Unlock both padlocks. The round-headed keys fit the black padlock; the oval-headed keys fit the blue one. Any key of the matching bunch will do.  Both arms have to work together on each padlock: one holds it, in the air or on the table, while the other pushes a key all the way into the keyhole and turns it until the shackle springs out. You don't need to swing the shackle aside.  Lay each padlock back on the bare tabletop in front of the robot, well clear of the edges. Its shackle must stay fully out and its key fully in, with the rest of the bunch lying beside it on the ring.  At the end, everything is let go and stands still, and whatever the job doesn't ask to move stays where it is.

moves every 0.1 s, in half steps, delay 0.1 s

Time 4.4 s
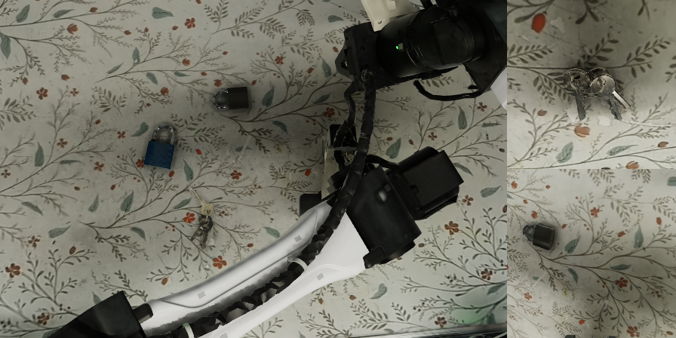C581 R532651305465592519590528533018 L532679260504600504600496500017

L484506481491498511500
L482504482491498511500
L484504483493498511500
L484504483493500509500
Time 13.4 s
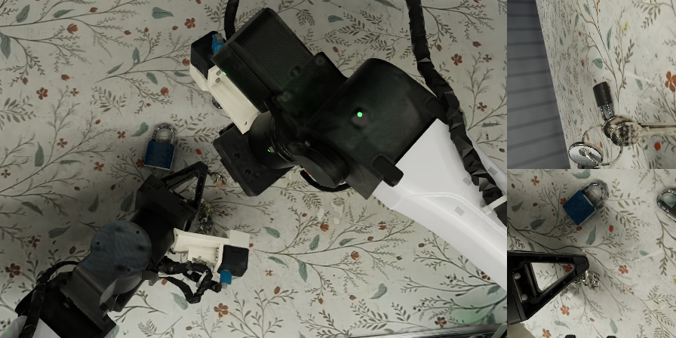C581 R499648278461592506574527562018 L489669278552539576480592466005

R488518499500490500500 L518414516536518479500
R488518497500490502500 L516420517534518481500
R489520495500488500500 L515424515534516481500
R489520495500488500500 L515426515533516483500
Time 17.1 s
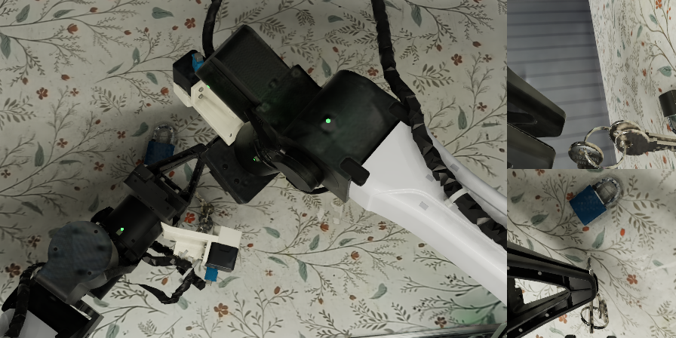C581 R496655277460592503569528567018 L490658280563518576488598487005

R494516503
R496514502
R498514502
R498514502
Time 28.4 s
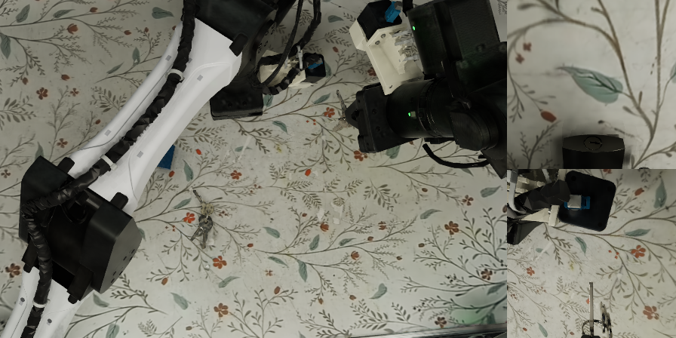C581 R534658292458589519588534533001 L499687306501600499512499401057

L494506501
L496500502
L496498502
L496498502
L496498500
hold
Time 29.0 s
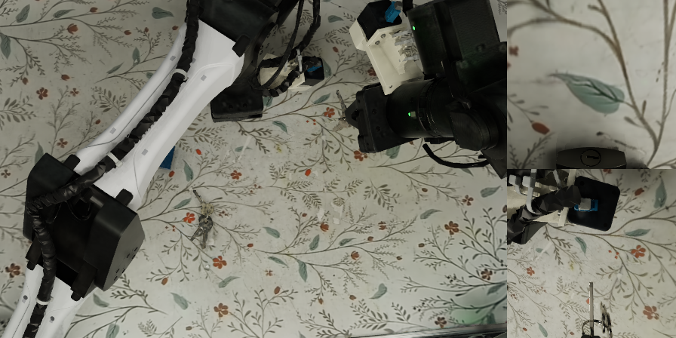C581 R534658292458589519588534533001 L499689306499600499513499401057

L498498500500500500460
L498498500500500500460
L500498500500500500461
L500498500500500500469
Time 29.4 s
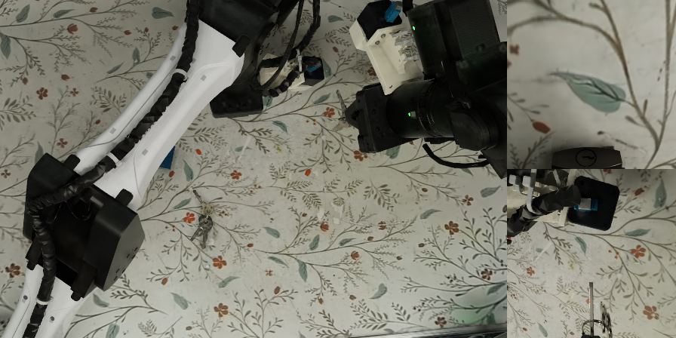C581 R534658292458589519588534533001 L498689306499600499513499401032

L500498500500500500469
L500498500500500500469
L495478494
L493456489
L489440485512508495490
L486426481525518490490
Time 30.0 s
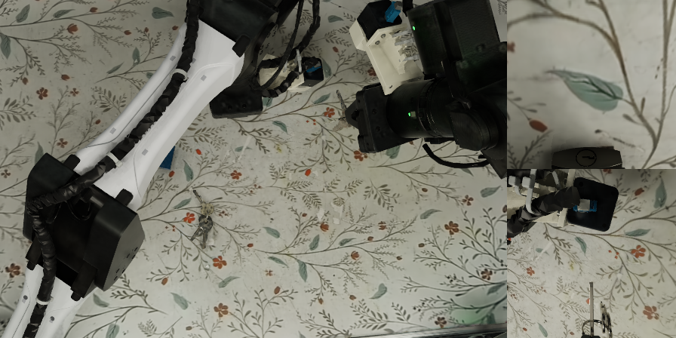C581 R534658292458589519588534533001 L498689305499600498513498401032

L485416485539526484490
L499410508552530477490
L511418527562532472490
L513430527562534472490
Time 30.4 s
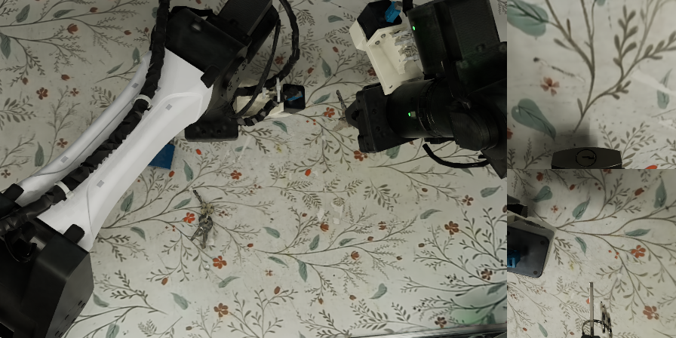C581 R534658292458589519588534533001 L491682297501600506503506400032

L510438525560534472490
L513436527562536472490
L513430529562536472490
L513424529564536472490
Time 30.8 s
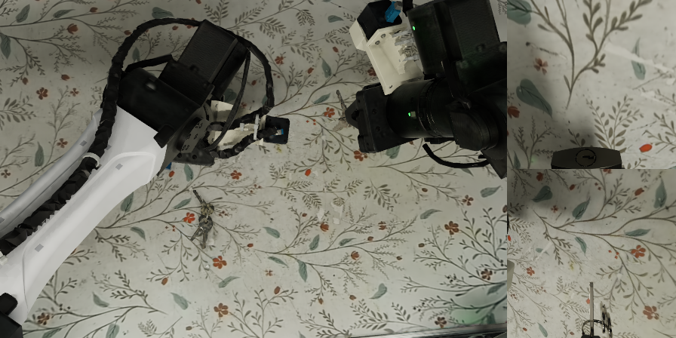C581 R534658292458589519588534533001 L488680294512596524489525404032

L513420531563534470490
L511420529563534468490
L511420527563534468490
L512418525563536468490
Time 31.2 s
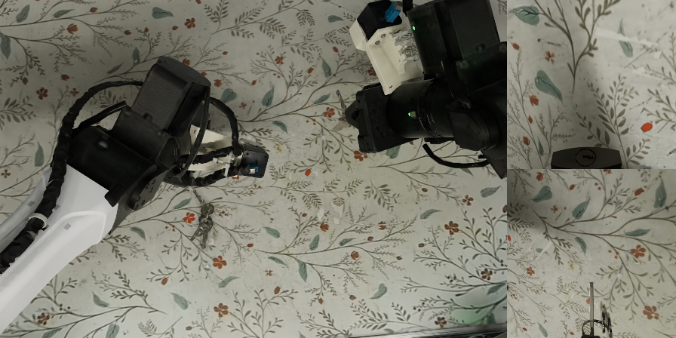C581 R534658292458589519588534533001 L485677292524588540478545414032

L514414523563538468490
L516408523565538468490
L516406521567538468490
L516404517567540468490
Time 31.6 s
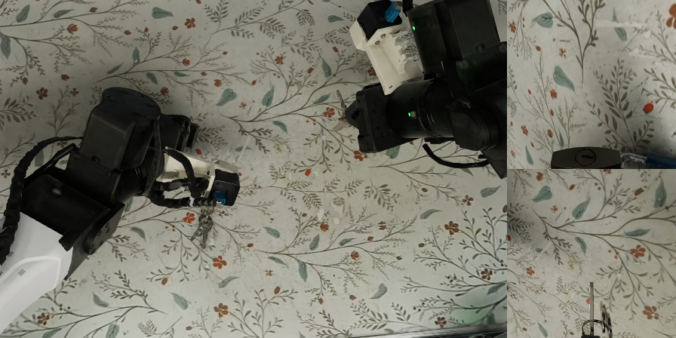C581 R534658292458589519588534533001 L482674290538577551471563427032

L515402515567540468490
L515398513569540467490
L517396506569540467490
L518394502571542469490
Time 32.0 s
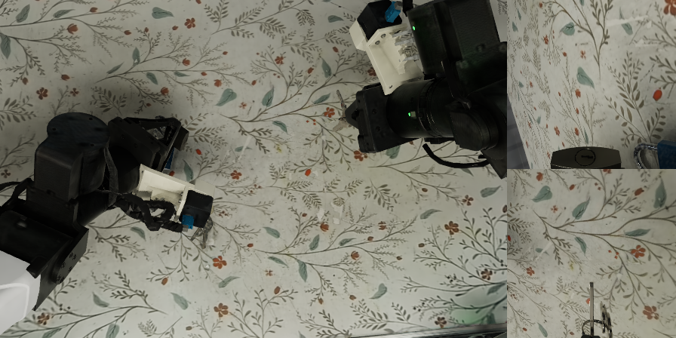C581 R534658292458589519588534533001 L479672289552562558469578445032

R476500482500492500500 L533398491560534474490
R450500464500486500500 L548402481548526479490
R453500466500486500500 L545410486539518482490
R442498457500482500500 L535422493533514485490
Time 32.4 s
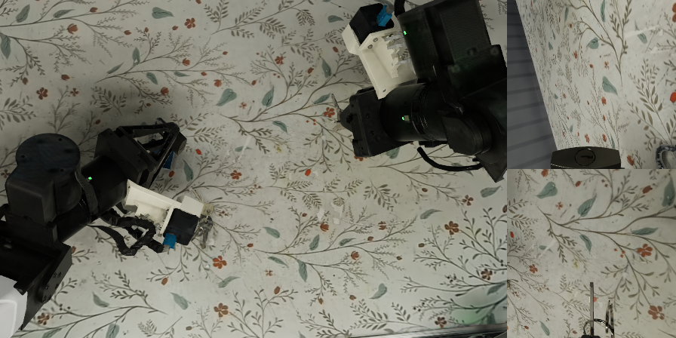C581 R531658289458589517587534537001 L480667286563549560470587461032

R440496457502482500500 L520438502527508487490
R449496467502486502500 L514444505523506488490
R442496463502484502500 L514444505523506488490
R438494464502484502500 L514444505523508488490
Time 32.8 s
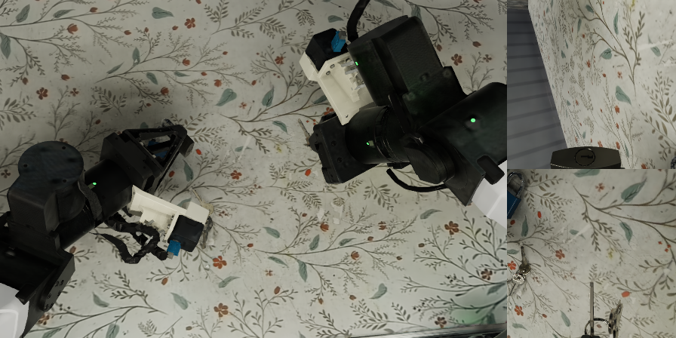C581 R523658283457589512583533545001 L482665286565546561471589465032

R447494471502486502500 L514450503519506490490
R437494468502484504500 L512458503515506491490
R433494470502484504500 L508472503512504495490
R440492478502486504500 L504486504506502497490
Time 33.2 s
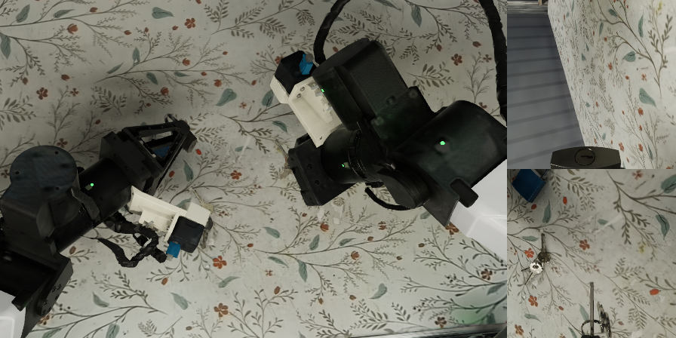C581 R515659275457590507578533553001 L484659286568538562474593473032

R434488478505486506500 L502496502
R438486486505488506500
R436486484505486506500
R437488496505484506500
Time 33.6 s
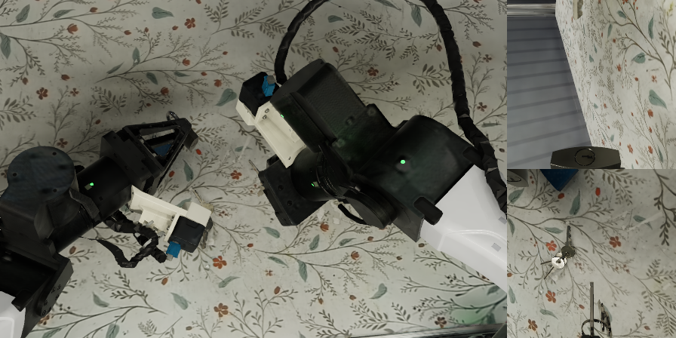C581 R508659271457590504574533558001 L484658286569537562474593474032

R446490507505484506500
R453488512505484506500
R459490512503486506500
R465490507503488506500
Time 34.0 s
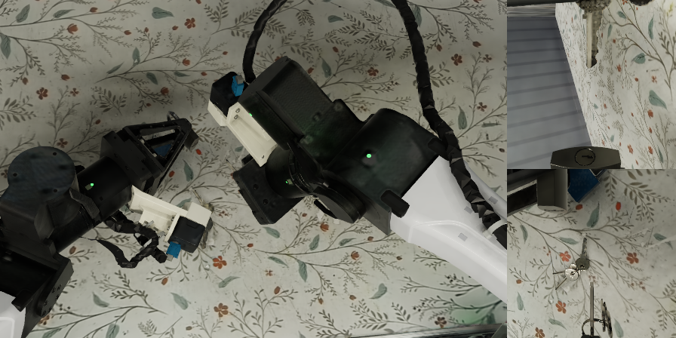C581 R502659272456590503571533562001 L484658286569537562474593474032

R468490505500490504500
R470490503500490504500
R468490505498492504500
R472492501498492504500
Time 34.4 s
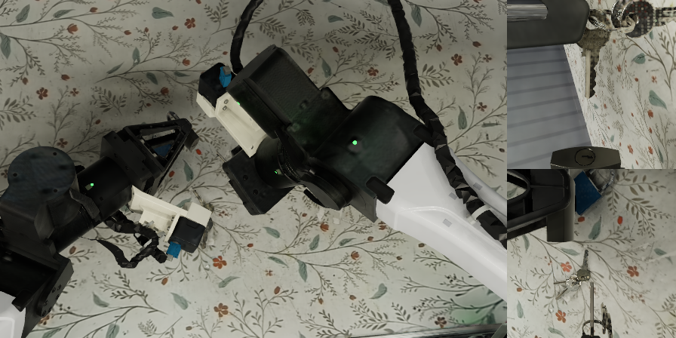C581 R499659275456590503570532564001 L484658286569537562474593474032

R476494496498492504500
R481494492498492504500
R481492492498492504500
R481492492498492504500
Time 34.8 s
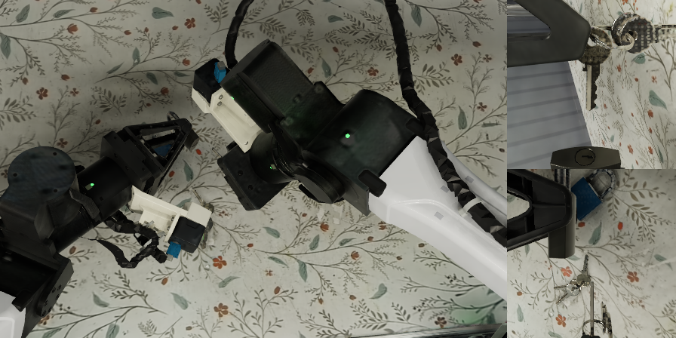C581 R499659275456590503570532564001 L484658286569537562474593474032

R481492492499492506500
R483492492498494504500
R489496493
R494496499
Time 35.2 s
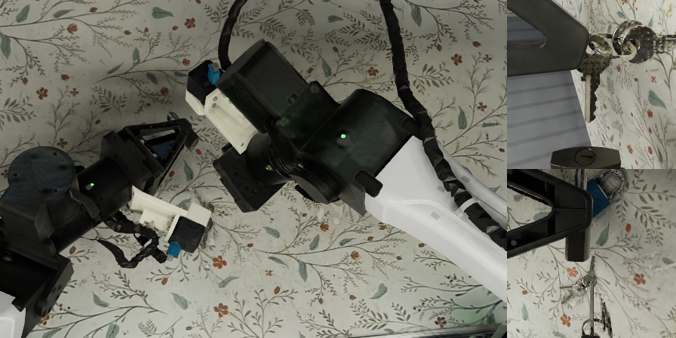C581 R496658275455589501568534565001 L484658286569537562474593474032

hold
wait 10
L504500500
L508500497
L510500495
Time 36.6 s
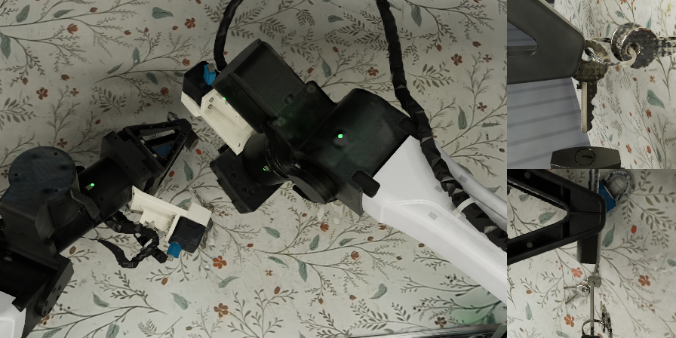C581 R496658274455589500567534566001 L484658286569537562474593474032

L510502495
L508502495
L507500493
L505500493
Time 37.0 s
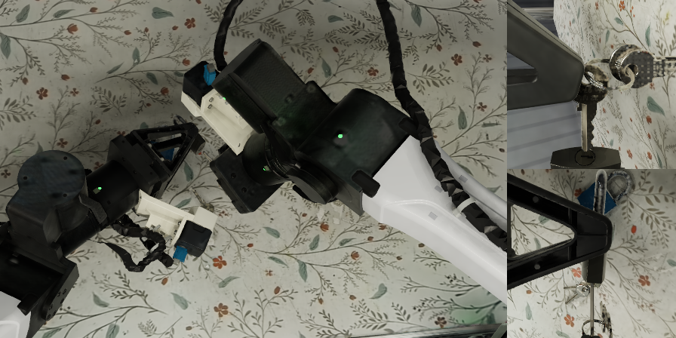C581 R496658274455589500567534566001 L487659285569538562473593474032

L505500491
L503500492
L505500489
L503500490
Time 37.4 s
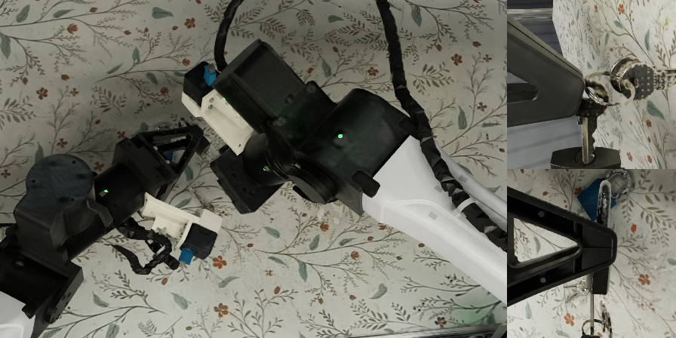C581 R496658274455589500567534566001 L488659284568538562472592474032

L501498490
R496500502 L499498490
R496500502 L499498490
R496500502 L499500490
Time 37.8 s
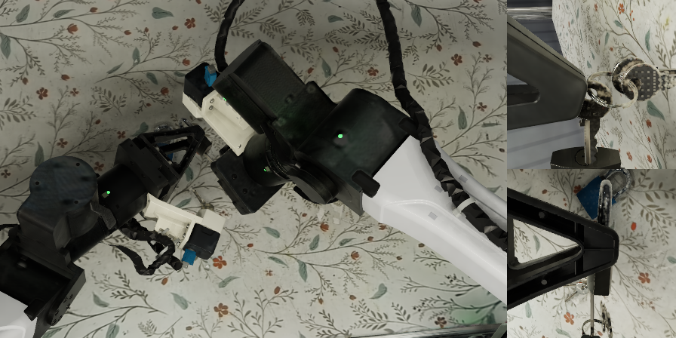C581 R496658274455589500567534566001 L488659284568538563472592474032

R498500504 L499500490
R498500504 L499500490
R498500502 L501502492
R498500502 L502500496
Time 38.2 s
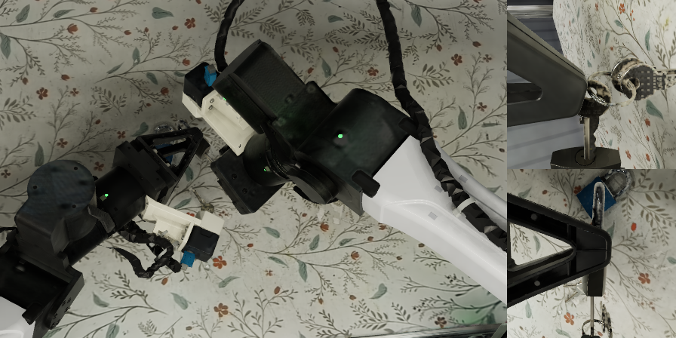C581 R496658274455589500567534566001 L487659284568538563473593474032

hold
hold
hold
hold
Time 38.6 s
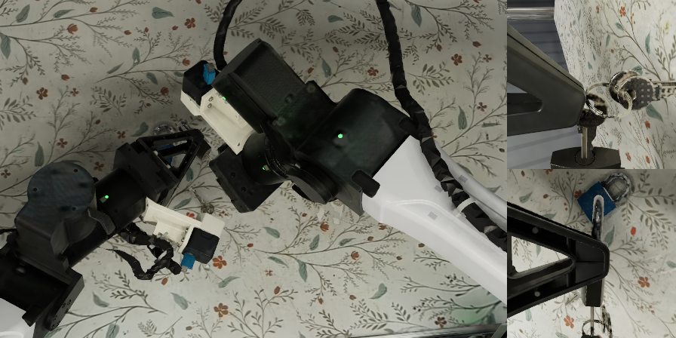C581 R496658275454589501567534566001 L488659283569537563474593474032

R502502498
R502502496
R502502496
R502502498
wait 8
R498500504
R493500509
R493500509
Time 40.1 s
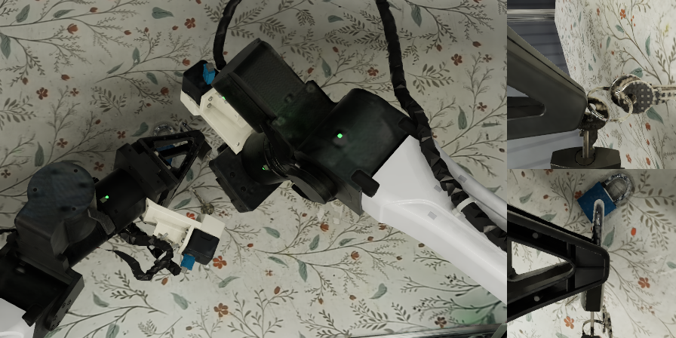C581 R496658275455589500567534566001 L488659283569537562474593474032

R489498511
R487496513
R487496515
R486496517
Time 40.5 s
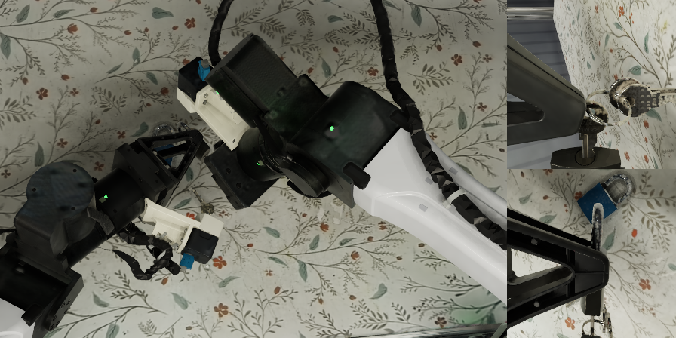C581 R495658275455589499567534565001 L487659283568537563474593473032

R484494520 L504498500
R482494518 L506498497
R483494516504500504500 L506498497
R487494513507500505500 L506498497
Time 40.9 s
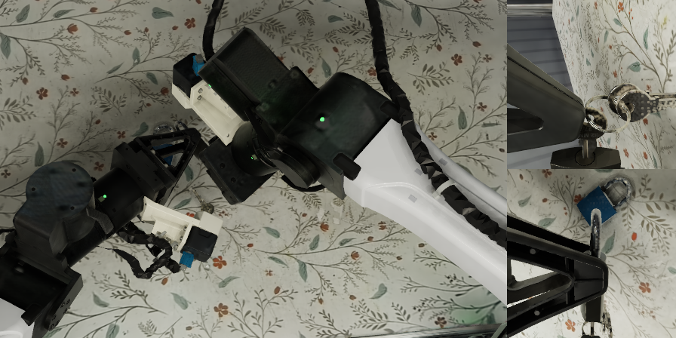C581 R494658276456590498568534565001 L487659284567538564474593473032

R487494513507500505500 L508496497
R487494513507500505500 L508496497
R487494513507500505500 L506496497
R487494513507500505500 L506496497
R489494513507500505500 L506496497
R489494513507500505500 L506498497
R489494513505500506500 L506496497
R489494513505500506500 L506496497
R489494511505500506500 L506496497
R489492511505500506500 L506496497
R489492509505500506500 L506496497
R489492511505500506500 L506496497
R487492513505502508500 L504496498
R485492515503504508500 L504496498
R485492515503504510500 L504496498
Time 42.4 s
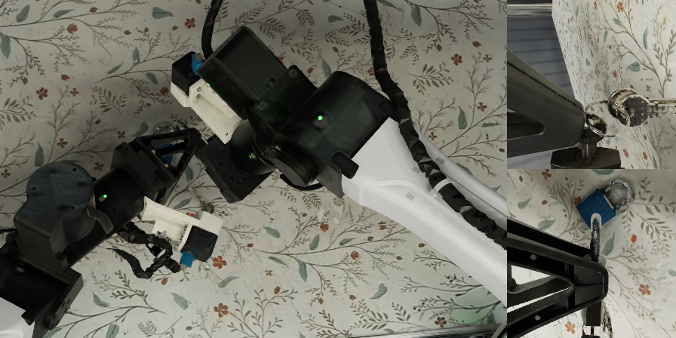C581 R493658277456590499568534565001 L487659284567538564473593473032

R486490517503504510500 L504496498
R486490517503504510500 L504496498
R487492513503502510500 L504498498
R489492511503502508500
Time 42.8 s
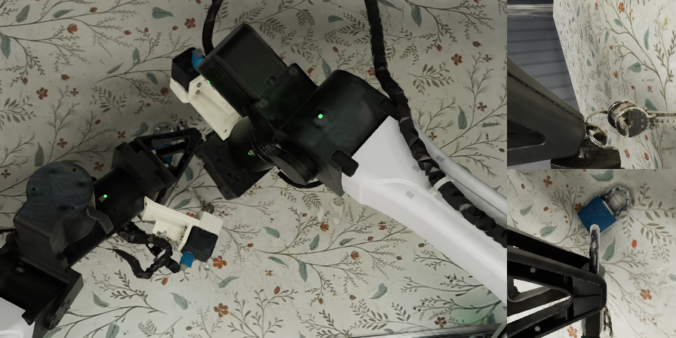C581 R493658278455589499569535564001 L487659284568537564474593474032

R489492511503502508500
R489492511503502508500
R489492511503502508500
R489492511503502508500
R489492511503502508500
R489492511503502508500
R489492511503502508500
R489492511503502508500
R489492511503502508500
R489492511503502508500
R489492511503502508500
R489492511503502508500
R491492511492500519500
R493492511481500532500
R495494507472500541500
R494496505470498545500
R496494504470498545500
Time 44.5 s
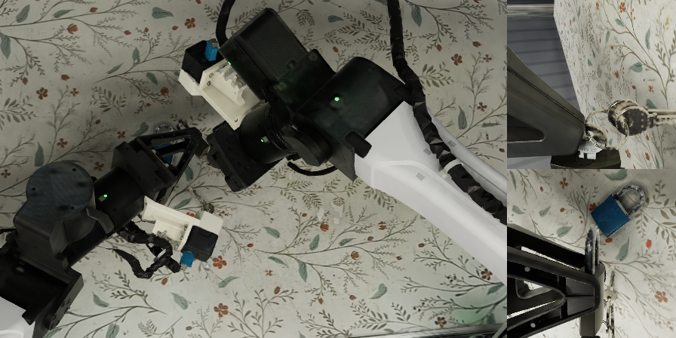C581 R493658278444582489564551558001 L487659284568537564474593474032

R496494504470498545500
R498494502470498545500
R498496500468498545500
R500496498466498545500 L502502496
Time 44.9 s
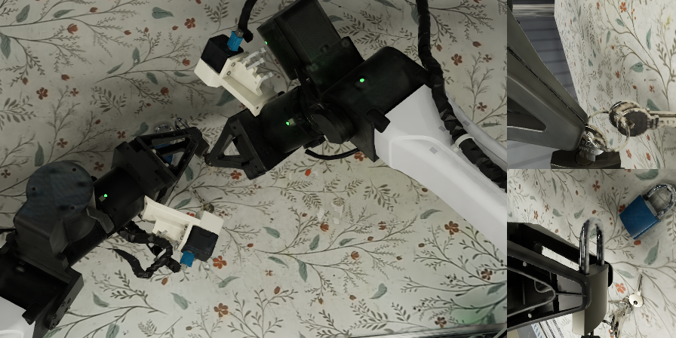C581 R493658278428566477551572547001 L487659284568537564474593474032

R502496498466496543500
R502496496464496544500
R504496496464496544500
R504496496475498532500
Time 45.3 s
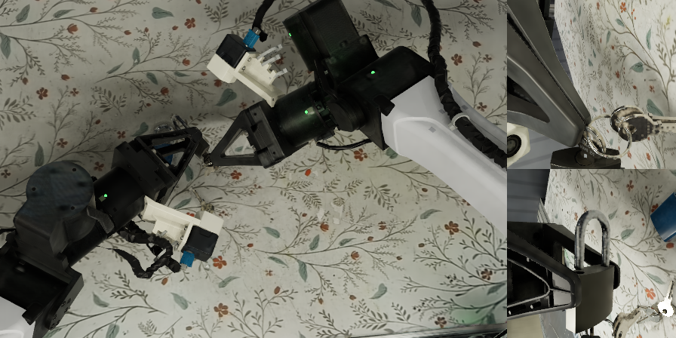C581 R493658278416541466532590530001 L487659284568537564474593474032

R502496496486498519500
R502496496493498509500
R502496496496498504500
R502496496
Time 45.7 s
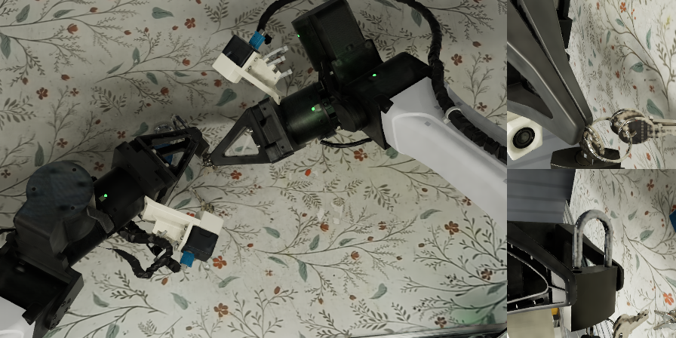C581 R493658278413533464525593525001 L487659284568537564474593474032

R502496496
R502496496
R502496496
R502496496498500504520
R502496496498500502520
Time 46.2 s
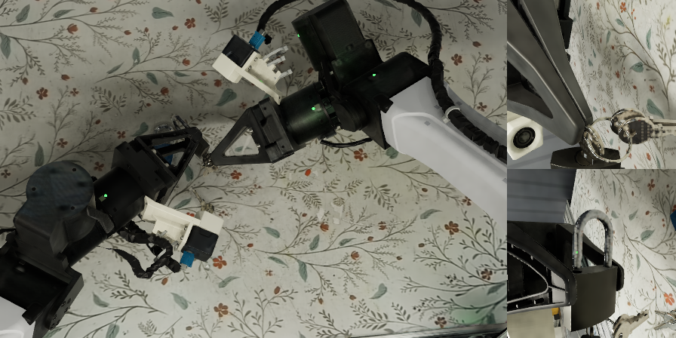C581 R492658278413533464524593526006 L488659283569537563474593474032

R503498492496500502513
R505496489494498501500 L494508501
R505496489494498501500 L494508501
R505496489494498501500 L494508501
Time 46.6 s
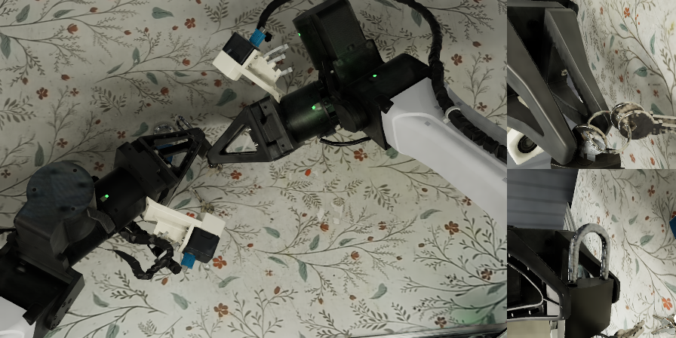C581 R493658278412533464524593527019 L488658283569536563474593475032

R526478498494498501500 L494508501
R549460507494498499500 L494508501
R568444518494500499500 L486518481487496513490
R576434521494500501500 L475528464476494526490
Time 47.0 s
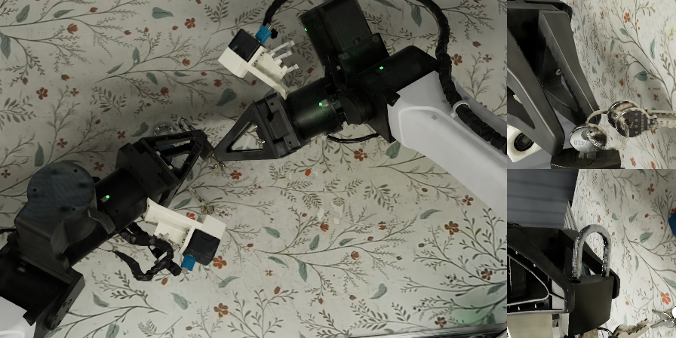C581 R495656281412533465524593529019 L489658282571536560474593475032

R558458493486496497500 L458536458471490537490
R535484463478492496500 L446542461468484545490
R516500452473490494500 L438560460465482552490
R510502457476492496500 L432574456461480558490
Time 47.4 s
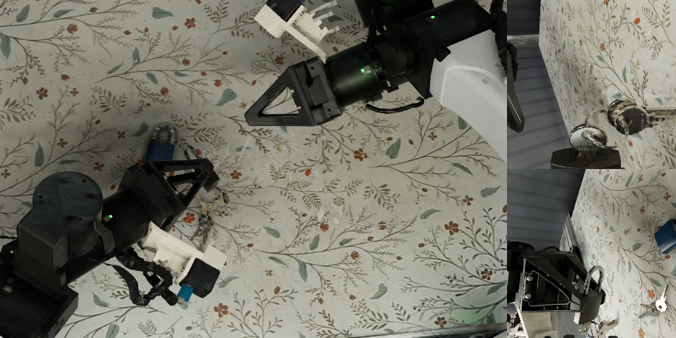C581 R504649287411534469524591533019 L490658271570552549462585465032

R507498463478494498500 L425576455461480560490
R505492467480496500500 L421572455464480562490
R503492472482496500500 L421566453466480561490
R504494476484498498500 L419562451468480563490
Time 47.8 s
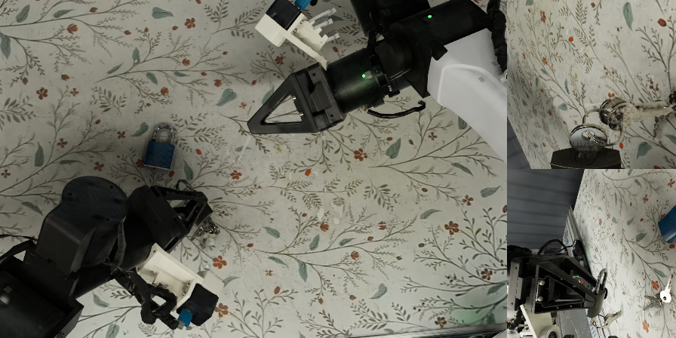C581 R504649285412533466523592531019 L487664263559571539447570452032

R502498480486498497500 L417562451468482563490
R503498486490498497500 L413562454466482563490
R503500492494500497500 L408568458464482566490
L404570457464482568490
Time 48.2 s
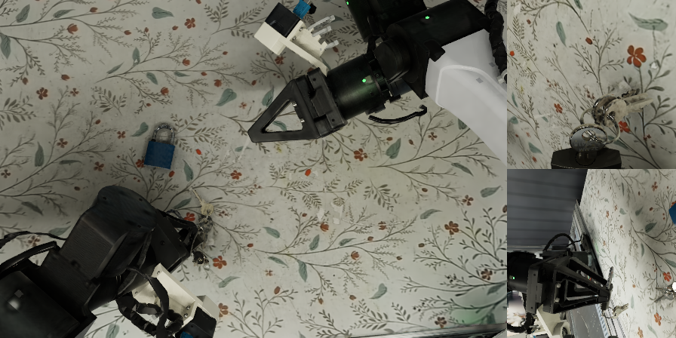C581 R504649282412531463523594525019 L484669254544586526435551443032

L400570461466484567490
L396568464466488567490
L391564476466490567490
L388560482466492567490
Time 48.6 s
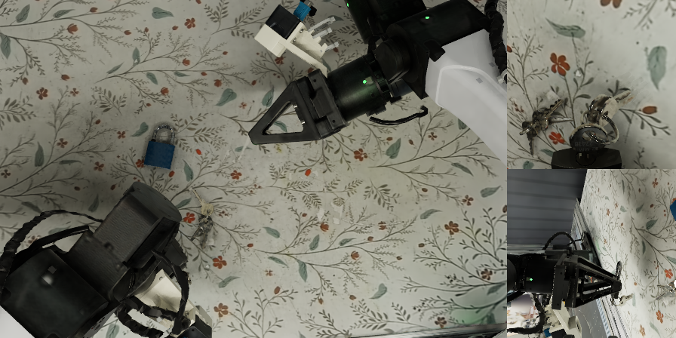C581 R504649282413531463523594525019 L478676248525596510428525435032

L389550496477494554490
L390540504488496543490
L396530506493498537490
L404530501495500535490
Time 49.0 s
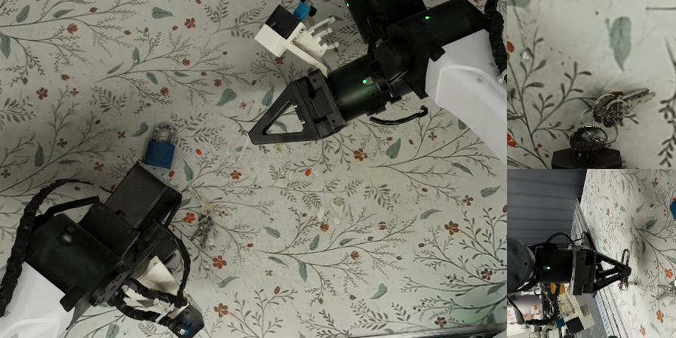C581 R504649282413531463524594524019 L471681250514599501428511432032

L409530496493500533490
L413532494493500533490
L415532494493500533490
L419534492491500531490
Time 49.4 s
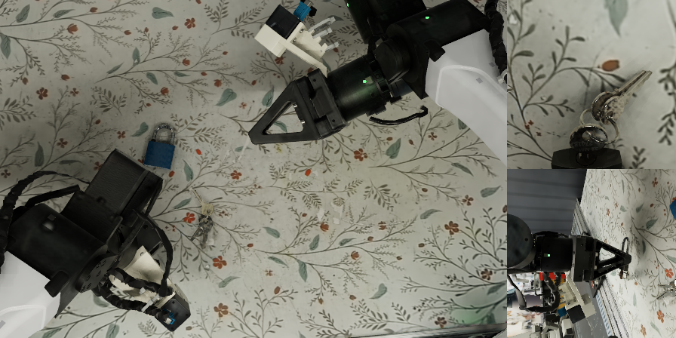C581 R504649282412531463524594524019 L468682253513599502428511432032

L419534490491500531490
L418534488489500531490
L424532483489500531490
L430530478489500531490
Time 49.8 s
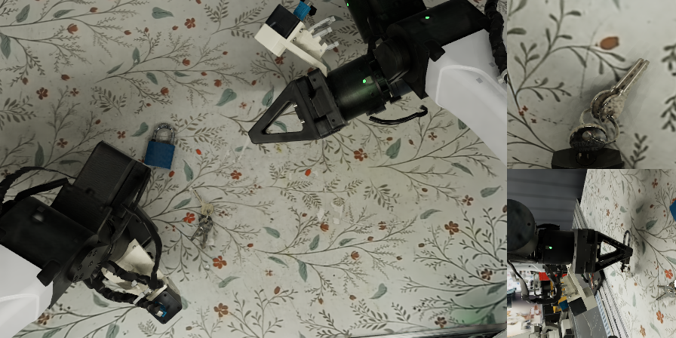C581 R504649282412531463524594524019 L465682255513599503427511432032

L433528476489498531490
L433528476489498531490
L433528476489498531490
L433528476489498531490
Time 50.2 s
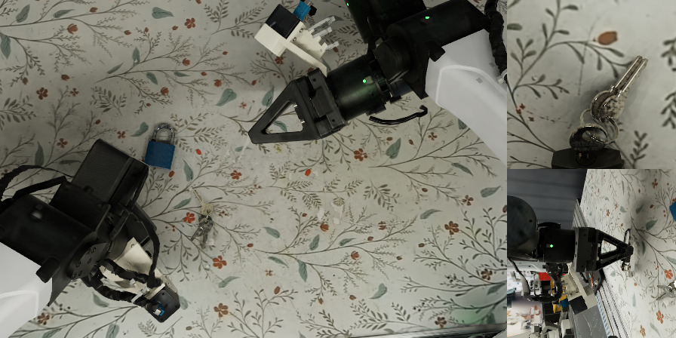C581 R504649282412531463524594524019 L465683255512599503427511433032

L440522478491498529490
L452514482494498523490
L467504491498500516490
L480502496499500510490
